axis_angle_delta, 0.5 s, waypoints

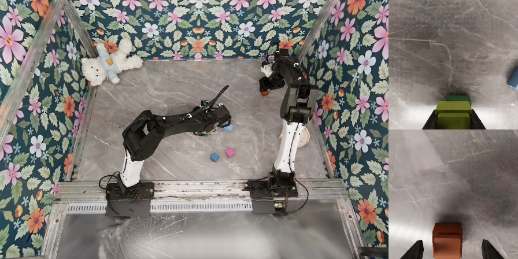R 510 -356 36, 23 5 -97, 26 -97 1, 60. L 278 -16 52, 44 2 -90, 1 -100 -2, 31. Camera -197 32 959, 46 0 -89, -2 -100 0

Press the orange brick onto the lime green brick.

right position: -0.3 0.2 -1.5; rotation: 0.03 0.84 -0.55 1.6; gripper: 6.1
left position: 0.1 -0.2 0.3; rotation: -0.65 0.56 -0.52 0.8; gripper: 0.0
